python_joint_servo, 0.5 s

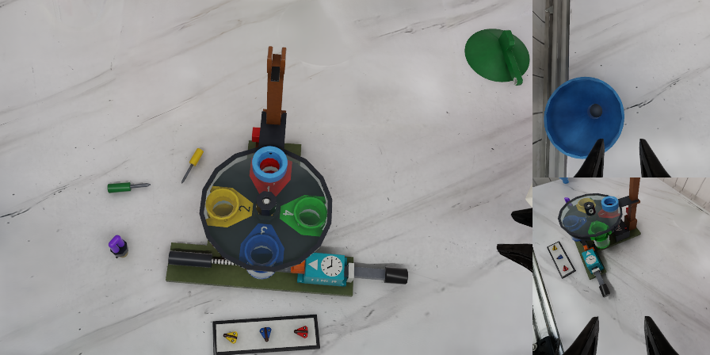R joints -35 66 61 -89 -51 -94, 198 -280 221, 42 67 -62, 85 -53 0, 40. L joints 33 75 50 -39 16 30, 276 428 113, 50 0 -86, -2 -100 -1, 29. Camera -10 16 853, 41 -1 -91, -1 -100 1
right.servo_j([-0.616, 1.147, 1.072, -1.548, -0.892, -1.645])
right.gripper.move(0.040)
left.servo_j([0.576, 1.307, 0.864, -0.673, 0.271, 0.517])
left.gripper.move(0.029)

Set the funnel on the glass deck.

right.gripper.move(0.041)
left.servo_j([0.547, 1.397, 0.820, -0.538, 0.256, 0.502])
